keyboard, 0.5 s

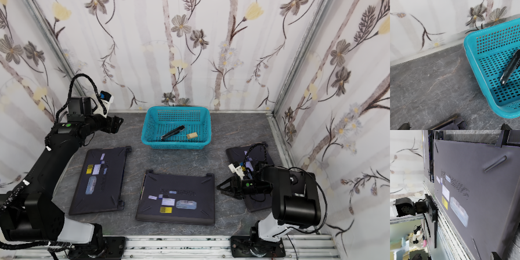R 119 790 329, -92 38 5, 39 92 7, 57. L -342 598 560, 18 59 78, 95 12 -31, 78. Camera 885, 1 77 64, 100 -1 0

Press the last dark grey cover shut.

-
